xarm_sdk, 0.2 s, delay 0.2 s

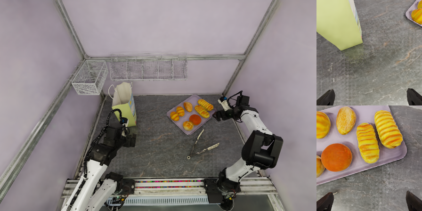R 413 -372 160, 56 23 -79, 35 -94 -2, 97. L 232 244 219, 69 -14 -71, -20 -98 -1, 96. Camera -114 68 900, 64 -1 -77, -2 -100 0
right.set_servo_cartesian([412.8, -371.9, 159.8, -178.4, -37.4, 19.4])
right.set_gripper_position(846)
left.set_servo_cartesian([232.5, 243.9, 218.6, -179.6, -44.9, -12.1])
left.set_gripper_position(840)

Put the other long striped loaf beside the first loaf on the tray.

right.set_servo_cartesian([409.4, -376.4, 187.8, -179.1, -43.7, 18.5])
right.set_gripper_position(850)
left.set_servo_cartesian([232.3, 243.8, 218.8, -179.6, -44.9, -12.1])
left.set_gripper_position(848)
